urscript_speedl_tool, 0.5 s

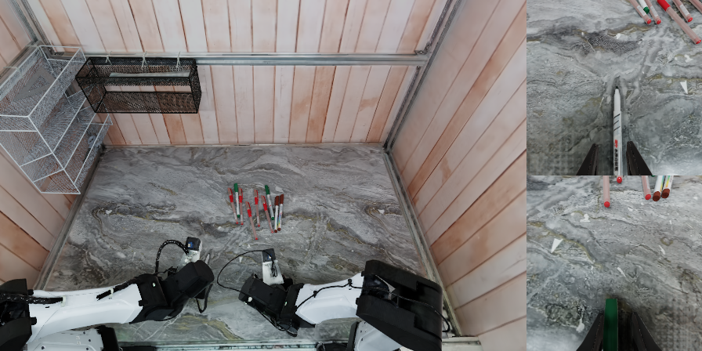R 21 862 326, -13 73 68, 98 0 19, 25. L -182 826 338, 10 73 68, 99 2 -17, 26. Camera 878, 0 77 64, 100 0 0

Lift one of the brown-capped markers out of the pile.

speedl(in_tool([0.091, 0.016, -0.038, -0.04, 0.00, 0.04]), a=5) # right
rq_move(132) # right
speedl(in_tool([0.002, 0.002, 0.000, 0.00, 0.00, 0.00]), a=5) # left
rq_move(185) # left
